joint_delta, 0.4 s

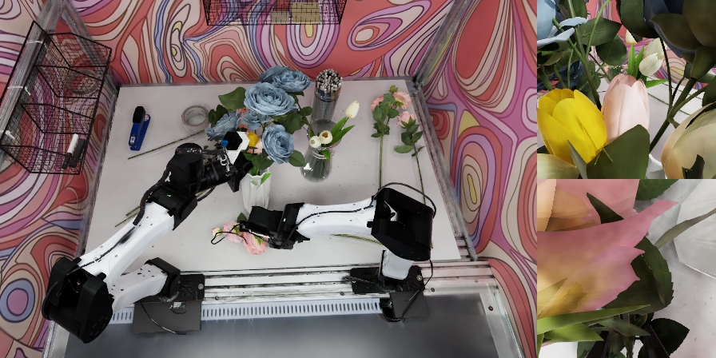R joints 71 101 57 -37 17 -14, 154 -10 26, 34 6 -94, 93 -13 33, 27. L joints -31 62 38 11 31 4, 262 46 261, 46 -87 -19, -88 -47 5, 2. Camera -157 35 964, 46 -2 -89, -4 -100 0

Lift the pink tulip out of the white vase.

R519449532414501516501 L516470501484520494498
